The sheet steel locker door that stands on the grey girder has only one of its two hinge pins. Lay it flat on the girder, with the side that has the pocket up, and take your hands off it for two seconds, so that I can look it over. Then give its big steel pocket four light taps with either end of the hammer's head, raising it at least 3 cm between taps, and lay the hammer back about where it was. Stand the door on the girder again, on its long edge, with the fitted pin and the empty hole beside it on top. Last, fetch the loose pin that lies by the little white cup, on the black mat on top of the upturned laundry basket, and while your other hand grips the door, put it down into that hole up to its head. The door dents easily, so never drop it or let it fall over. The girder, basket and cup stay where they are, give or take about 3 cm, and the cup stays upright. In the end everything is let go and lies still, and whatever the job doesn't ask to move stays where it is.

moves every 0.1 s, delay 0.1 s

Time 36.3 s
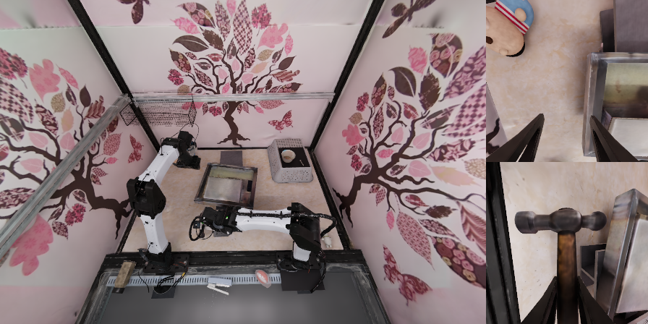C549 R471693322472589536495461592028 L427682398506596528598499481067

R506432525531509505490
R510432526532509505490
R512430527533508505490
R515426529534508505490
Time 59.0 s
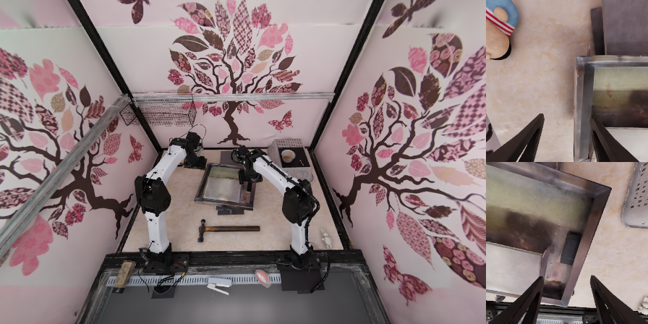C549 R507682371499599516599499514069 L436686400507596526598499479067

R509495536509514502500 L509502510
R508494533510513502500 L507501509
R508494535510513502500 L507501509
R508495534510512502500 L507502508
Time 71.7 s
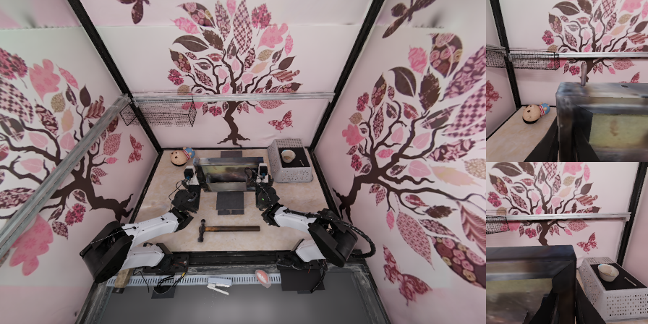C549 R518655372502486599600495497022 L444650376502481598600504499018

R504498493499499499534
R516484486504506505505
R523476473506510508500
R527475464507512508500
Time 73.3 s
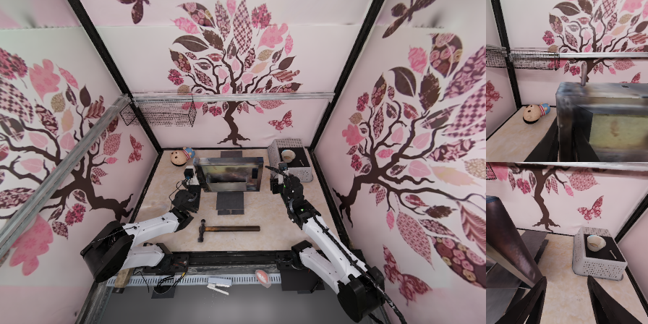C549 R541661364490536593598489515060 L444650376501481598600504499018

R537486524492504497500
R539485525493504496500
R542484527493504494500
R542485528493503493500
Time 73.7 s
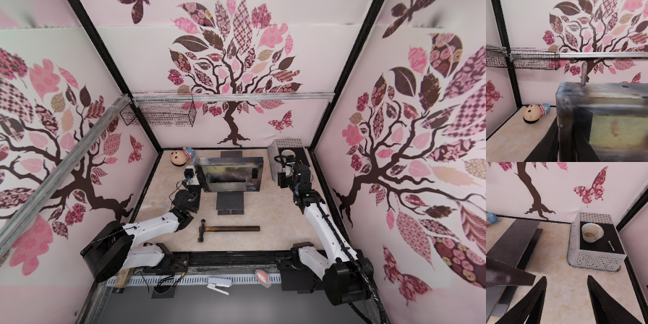C549 R550665370488553584598494518060 L444650376501481598600504500018

R540484528494503492500
R543487529493504490500
R545489529492503489500
R545488527493504489500
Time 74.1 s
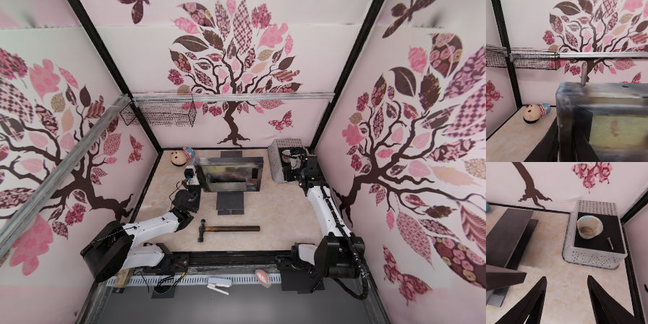C549 R558667377485566574597497522060 L444650376501481598600504500018

R548491528492504488500
R549493527490503488500
R548492527492503487500
R549497527490503487500
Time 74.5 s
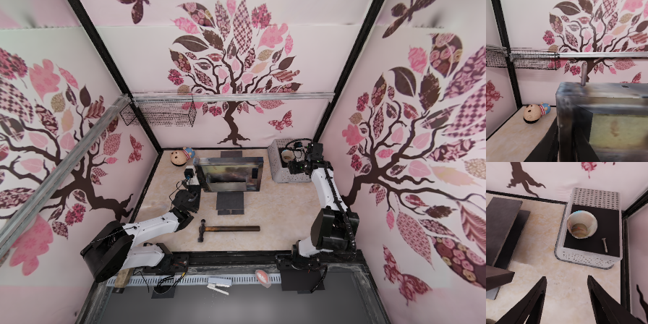C549 R565668384484575564597499525060 L444650376501481598600504500018

R549501525488503486500
R547500525489503486500
R544507525489503486485
R542512524489503486485
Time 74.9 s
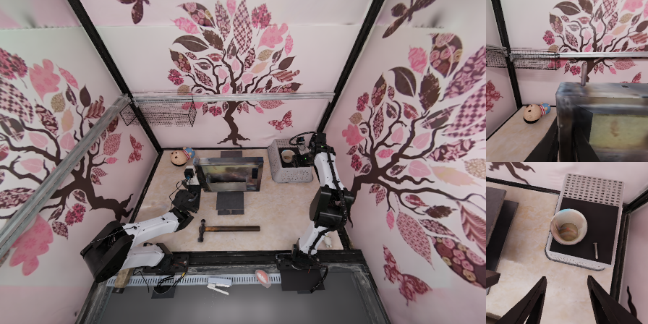C549 R574671395484585550596501529057 L444650376501481598600504500018

R541514525489503485492
R538508517493505486500
R536505513494505485482
R535502511496505485482
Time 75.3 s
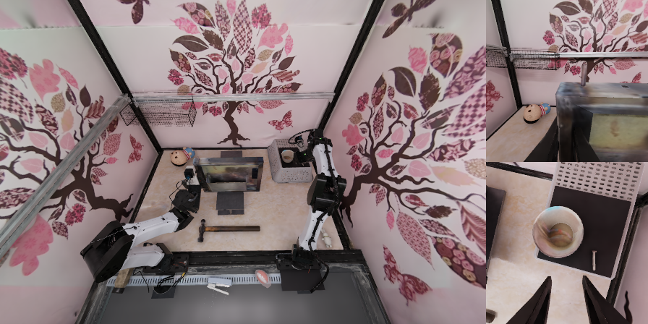C549 R577678402484591538595504532042 L444650376501481598600504500018

R535501517498504485490
R534505515497505486500
R533504512498505486500
R532500511499505486500
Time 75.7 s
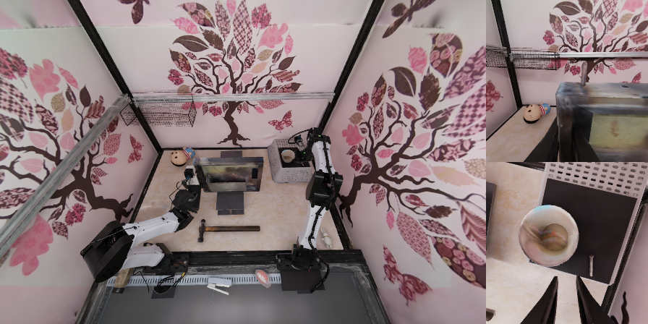C549 R579681406485593533595504532028 L444650376501481598600504500018

R532497510500504486500
R531496511500504486500
R530498511500504486500
R530500510500504486500
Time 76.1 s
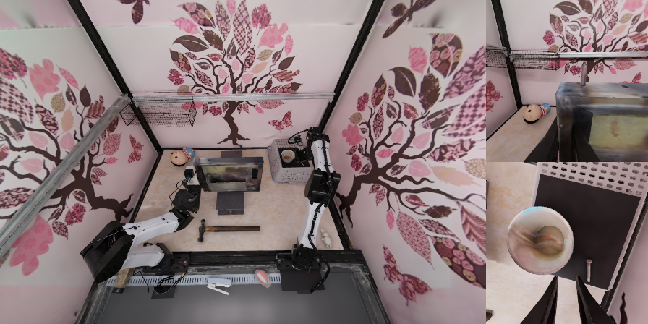C549 R580683407486594530595504532028 L444650376501481598600504500018

R529498508500504487500
R528495506501504487500
R527492505502504487500
R527492505503504487500
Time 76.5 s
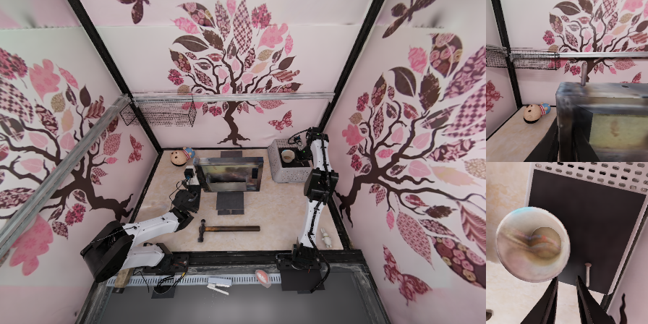C549 R581685409486595527595505532028 L444650376501481598600504500018

R527491506503504487500
R527491506503504487500
R526492506503503488500
R522497503501503490500
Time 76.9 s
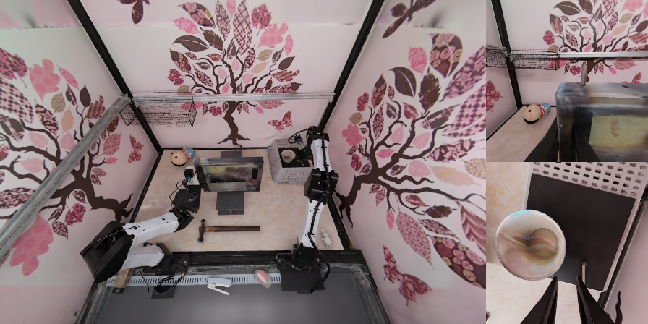C549 R582683409489595529595501532028 L444650376501481598600504500018

R517502501500502492500
R513503500500502494500
R509502501500502496500
R504502500
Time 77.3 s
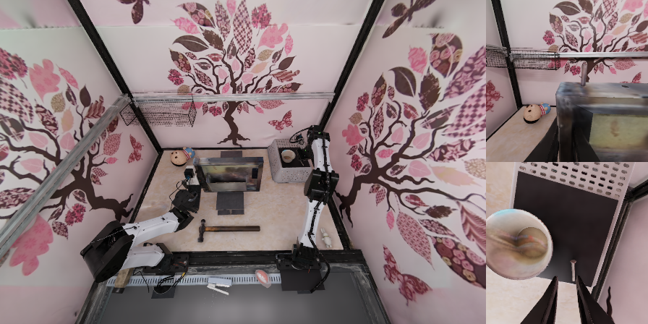C549 R586683410497595530595494530028 L444650376501481598600504500018

hold
R499501499
R498501499
R498501499
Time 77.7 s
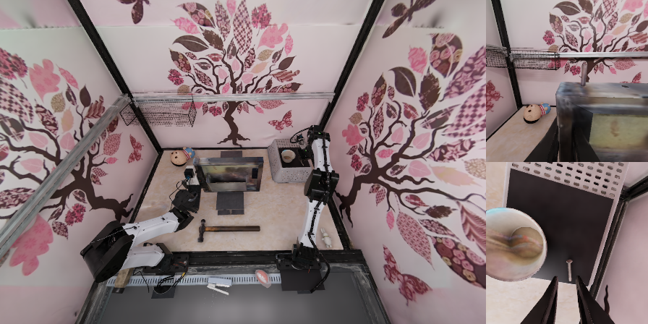C549 R587683410499596530595492530028 L444650376501481598600504500018

R498500499
hold
R498498500
R499498500
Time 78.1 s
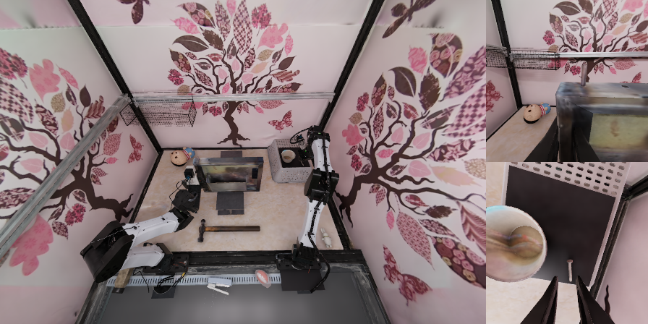C549 R587683410498596529595493530028 L444650376501481598600504500018

hold
hold
R499498500
R499498500
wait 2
R500502502
R501506505500498501500
R501511508500497500492
R502514510500497500492
R503516510500497500495
R504513511501497500500
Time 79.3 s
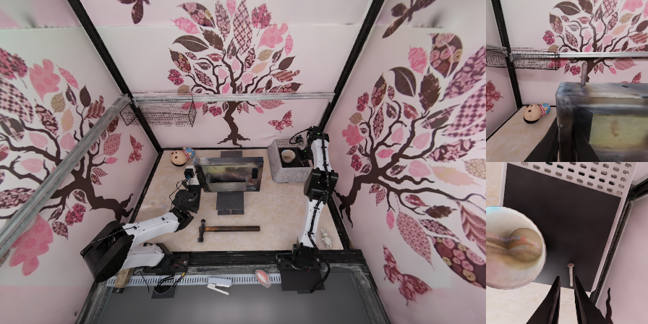C549 R587685411497596528595494531021 L444650376501481598600504500018

R504508510502497499500
R504506509503497499500
R503507508502498499500
R503510507
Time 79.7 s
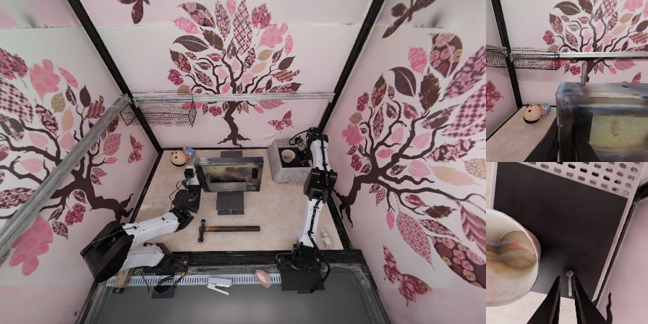C549 R587688413496596529594494532020 L444650376501481598600504500018

R502513505
R502513504
R502512503
R502511502
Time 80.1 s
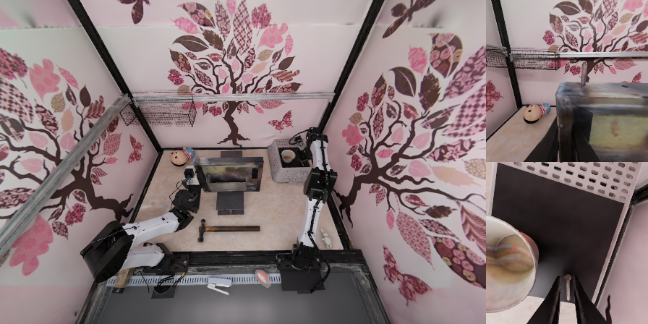C549 R587689414497595530594493532020 L444650376501481598600504500018

R502509502
R502508501
R502508501
R501507501
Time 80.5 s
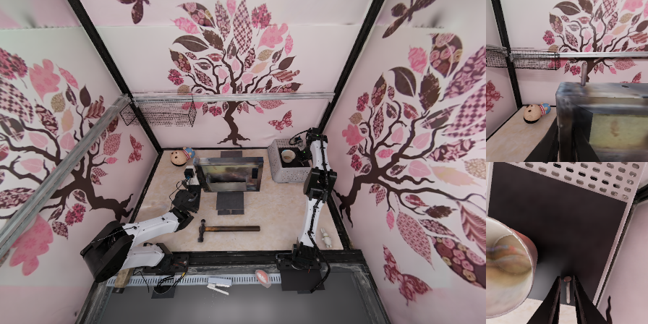C549 R587690414496595530594493533020 L444650376501481598600504500018

R501506500
R500504500
R500503500
R500503499
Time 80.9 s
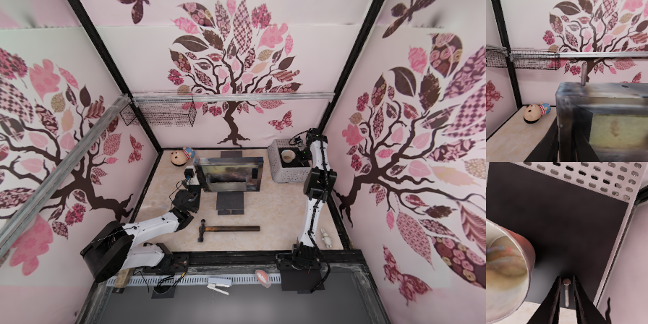C549 R588691414496595530594493534020 L444650376501481598600504500018

R500503499
R500503499
R500503499
R500503499
R500503499
R500503499
R500503499500499500481
R500503499500499500481
R502502499499500499492
R503502499499500498492
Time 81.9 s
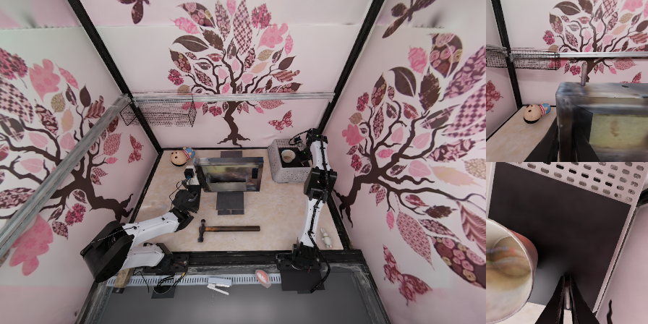C549 R587691415495595531594494534010 L444650376501481598600504500018

R503502499499500498492
R502495496
R502488493
R501472487
R501457481
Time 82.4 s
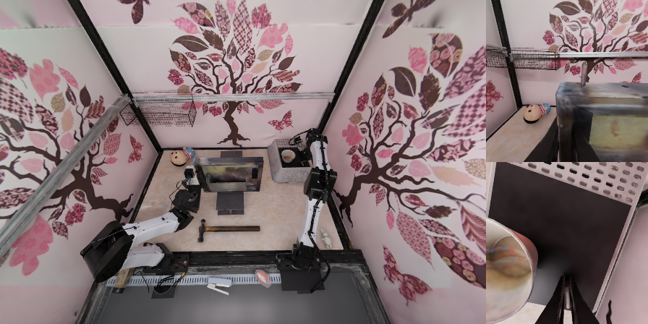C549 R587691414495595530594494535010 L444650376501481598600504500018

R501458485
R500465491
R499478492
R499481494
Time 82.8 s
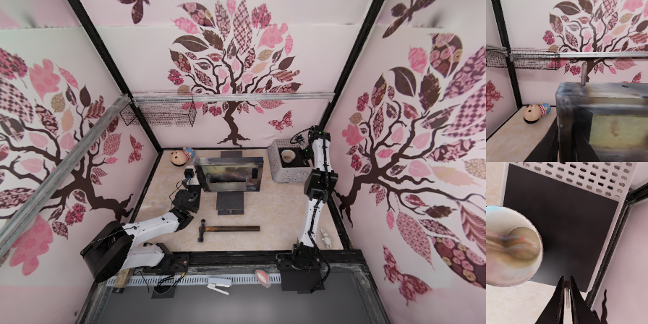C549 R588685411496596528594494535010 L444650376501481598600504500018

R499480497
R500480498503501500492
R500481500504501500492
R500485500503501500492
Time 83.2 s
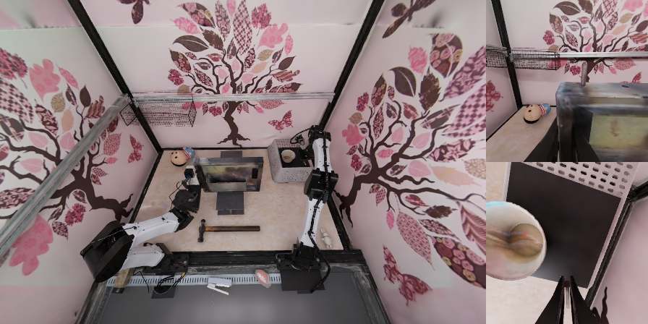C549 R588683410496596527594494535010 L444650376501481598600504500018

R499491499
R499491499
R499492500
R500492500
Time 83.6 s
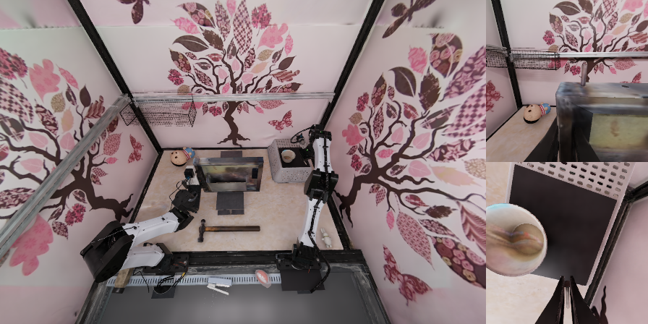C549 R588682410496596527594494535010 L444650376501481598600504500018

R500493501
R500495501
R500497501
hold
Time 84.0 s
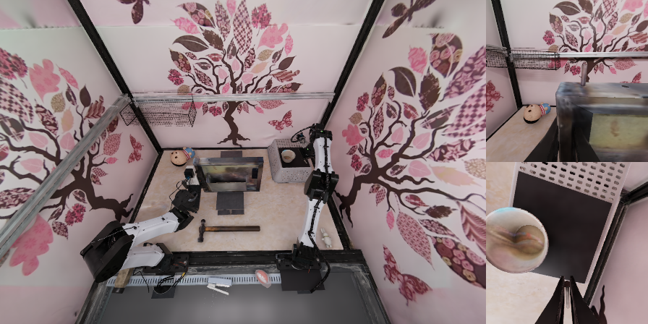C549 R588680410496596529594493534010 L444650376501481598600504500018

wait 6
R499502500
R499502500
R499502500
R497494496503499501492
R495487493505499502492
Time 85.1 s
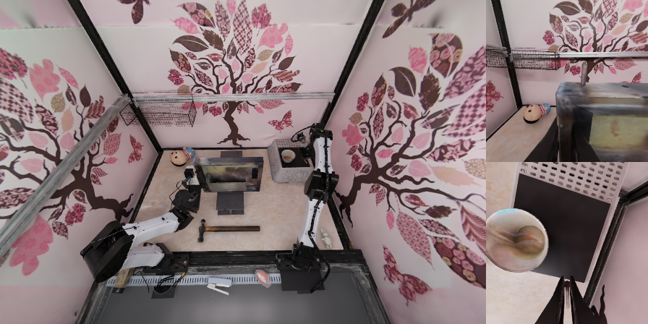C549 R588680410496596529594493534010 L444650376501481598600504500018

R491467485512499505492
R488447483520499507492
R483437481524500508492
R478433484527499509492
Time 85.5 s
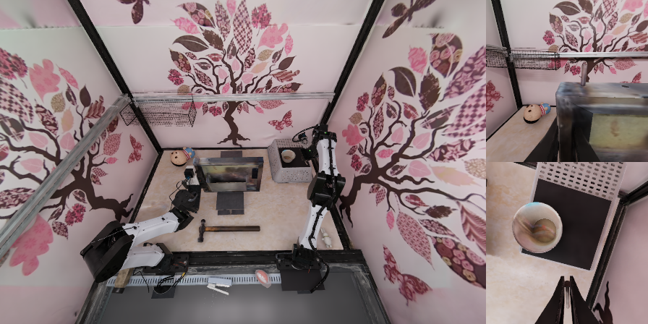C549 R585671402491593537594496533010 L444650376501481598600504500018

R470440488525499509492
R465450489523499510492
R458456491521499510492
R449458492520498510492
